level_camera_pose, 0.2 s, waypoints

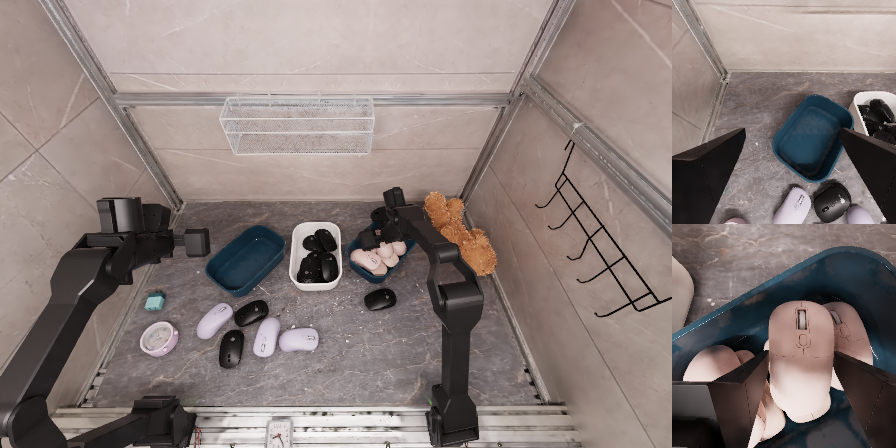R 158 740 556, -12 91 39, 95 0 31, 52. L -364 520 402, 0 65 76, 100 -1 0, 86. Camera 803, 0 76 65, 100 0 0
R539685389488591539595500531052 L409630350500565576600499500086

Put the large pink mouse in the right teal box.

R539685389488591539595500531067 L409630350501565576600499500086
